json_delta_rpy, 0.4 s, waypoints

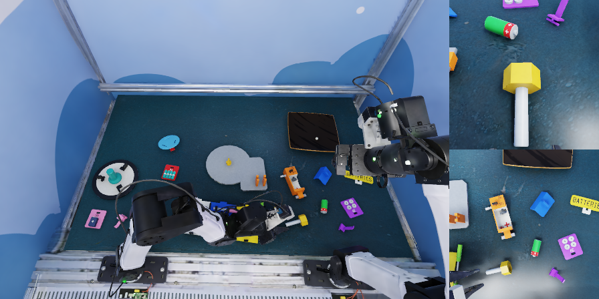R 201 -279 332, 49 0 -87, -1 -100 -1, 93. L 145 -153 38, 23 -85 -48, -97 -26 -1, 32. Camera -123 27 847, 57 2 -82, 2 -100 0

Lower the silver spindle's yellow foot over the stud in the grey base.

{"right": {"position": {"x": 0.0, "y": 0.0, "z": 0.1}, "rotation": {"roll": 0.0, "pitch": -0.1, "yaw": 0.0}}, "left": {"position": {"x": 12.5, "y": -40.8, "z": -20.8}, "rotation": {"roll": -0.2, "pitch": 0.0, "yaw": -0.9}}}
